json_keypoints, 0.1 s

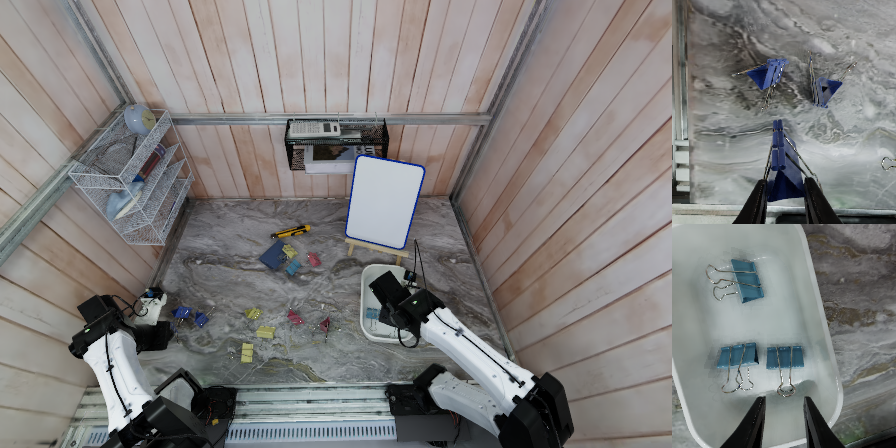R 193 -242 107, 37 -14 -92, -34 -94 1, 33. L 146 394 113, 35 1 -94, 3 -100 0, 25. Camera -115 -60 895, 63 -1 -78, -2 -100 0
{"right": {"points": [148.7, -225.4, 217.6, 201.8, -217.6, 107.2, 184.0, -267.1, 107.7]}, "left": {"points": [103.2, 392.5, 225.7, 146.2, 371.0, 113.4, 145.0, 416.3, 113.5]}}

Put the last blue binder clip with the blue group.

{"right": {"points": [148.5, -225.5, 217.6, 201.7, -217.6, 107.1, 183.8, -267.4, 107.6]}, "left": {"points": [107.7, 397.7, 174.0, 154.8, 383.8, 64.0, 156.4, 403.7, 64.0]}}
